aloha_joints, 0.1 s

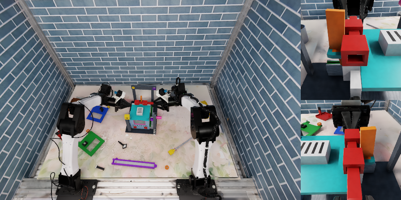R joints 7 119 85 -24 -71 -58, 434 -100 149, 8 96 -28, 100 -8 1, 27. L joints -10 133 98 -28 77 63, 448 58 118, -7 -98 -21, -100 7 0, 0. Camera -120 -86 875, 63 1 -78, 0 -100 -2
[-0.182, 2.321, 1.702, -0.490, 1.336, 1.096, 0.00, 0.119, 2.076, 1.478, -0.421, -1.231, -1.007, 0.28]

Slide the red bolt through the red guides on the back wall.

[-0.182, 2.321, 1.702, -0.490, 1.336, 1.096, 0.00, 0.113, 2.083, 1.481, -0.406, -1.256, -0.994, 0.29]
